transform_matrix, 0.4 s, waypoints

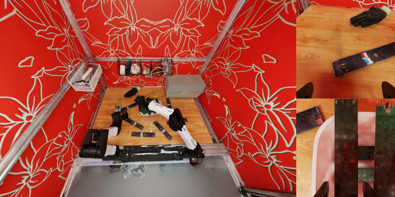R 388 85 73, 43 6 -90, 14 -99 0, 45. L 352 308 72, 88 11 -45, 13 -99 2, 93. Camera -106 68 851, 63 -3 -78, -3 -100 2
right matrix: 0.894 0.140 0.426 0.388 0.126 -0.990 0.062 0.085 0.431 -0.002 -0.903 0.073; gripper: 0.045
left matrix: 0.448 0.132 0.884 0.352 0.074 -0.991 0.110 0.308 0.891 0.016 -0.454 0.072; gripper: 0.093

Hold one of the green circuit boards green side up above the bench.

right matrix: 0.893 0.141 0.427 0.388 0.127 -0.990 0.061 0.085 0.432 0.000 -0.902 0.073; gripper: 0.019
